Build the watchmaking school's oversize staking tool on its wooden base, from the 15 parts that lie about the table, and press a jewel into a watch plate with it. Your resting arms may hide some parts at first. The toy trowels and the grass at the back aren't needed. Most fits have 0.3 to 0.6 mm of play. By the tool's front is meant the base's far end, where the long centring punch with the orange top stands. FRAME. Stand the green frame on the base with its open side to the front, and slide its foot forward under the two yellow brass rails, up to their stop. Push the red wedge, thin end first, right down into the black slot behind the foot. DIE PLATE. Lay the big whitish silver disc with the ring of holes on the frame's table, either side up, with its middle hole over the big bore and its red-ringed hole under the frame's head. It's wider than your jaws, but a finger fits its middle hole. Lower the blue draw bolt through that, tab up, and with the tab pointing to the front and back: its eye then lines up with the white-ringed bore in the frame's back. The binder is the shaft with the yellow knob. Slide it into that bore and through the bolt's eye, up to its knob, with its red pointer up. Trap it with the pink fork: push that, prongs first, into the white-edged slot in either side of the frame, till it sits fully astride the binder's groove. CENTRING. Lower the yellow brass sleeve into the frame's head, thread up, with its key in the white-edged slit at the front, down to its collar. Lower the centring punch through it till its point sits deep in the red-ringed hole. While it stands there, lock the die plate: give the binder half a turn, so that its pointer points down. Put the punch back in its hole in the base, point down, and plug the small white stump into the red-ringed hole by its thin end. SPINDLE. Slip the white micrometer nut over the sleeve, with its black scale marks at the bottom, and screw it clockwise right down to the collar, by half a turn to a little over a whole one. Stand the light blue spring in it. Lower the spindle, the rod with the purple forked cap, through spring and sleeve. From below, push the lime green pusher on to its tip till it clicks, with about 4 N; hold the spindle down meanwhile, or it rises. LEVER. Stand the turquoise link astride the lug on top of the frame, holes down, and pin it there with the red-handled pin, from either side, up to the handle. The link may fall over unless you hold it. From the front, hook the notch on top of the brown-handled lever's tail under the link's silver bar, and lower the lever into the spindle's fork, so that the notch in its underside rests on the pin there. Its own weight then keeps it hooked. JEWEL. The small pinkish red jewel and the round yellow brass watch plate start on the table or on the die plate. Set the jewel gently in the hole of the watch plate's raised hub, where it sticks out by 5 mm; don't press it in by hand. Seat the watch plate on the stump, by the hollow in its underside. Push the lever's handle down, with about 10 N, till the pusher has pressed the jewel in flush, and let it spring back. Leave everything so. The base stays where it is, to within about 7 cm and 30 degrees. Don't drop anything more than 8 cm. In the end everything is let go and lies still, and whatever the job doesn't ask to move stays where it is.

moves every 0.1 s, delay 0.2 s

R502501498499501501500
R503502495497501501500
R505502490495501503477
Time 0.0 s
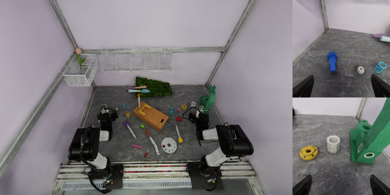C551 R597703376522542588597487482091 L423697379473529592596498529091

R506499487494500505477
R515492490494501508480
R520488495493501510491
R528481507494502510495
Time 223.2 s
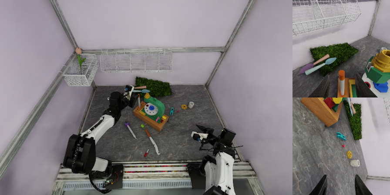C551 R581690335453546576520422560042 L482659387556521580581501442040

L501519503496501499500
L501516503497501499500
L501515502497501499500
L501515502497501500500
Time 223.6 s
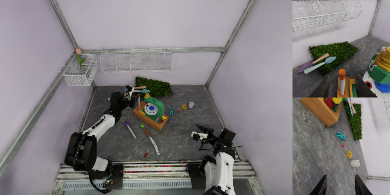C551 R581690335453546576520422560042 L482660388556522580582500442040

L501516502496501500500
L501514502496501500500
L500509501
L500504500
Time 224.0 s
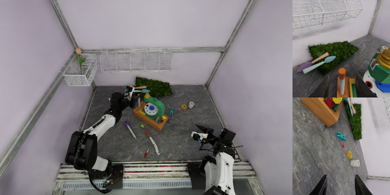C551 R581690335453546576520422560042 L482663388557524579581499442040

hold
hold
hold
L504502504501500500500
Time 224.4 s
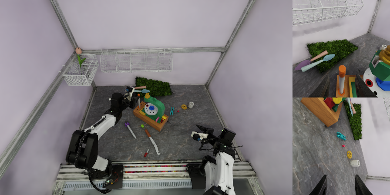C551 R581690335453546576520422560042 L482664388557524578581498441040

L508504509502501500500
L510507512
L510505513
L508497510503500500500
L509491509504500499500
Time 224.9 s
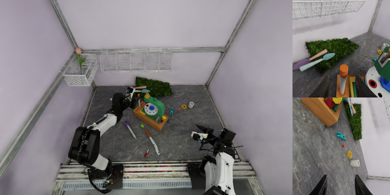C551 R581690335453546576520422560042 L483670391557526578581497441040

L508488509505499499500
L508489511504499499500
L507490511504499500500
L507491510503499500500
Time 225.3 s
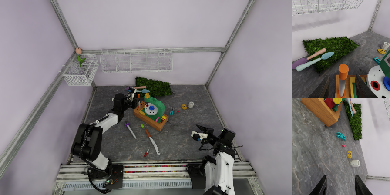C551 R581690335453546576520422560042 L485672392558526577581497441040

L507492509503499500500
L506491508503499500500
L505490507503499500500
L504488506503499500500
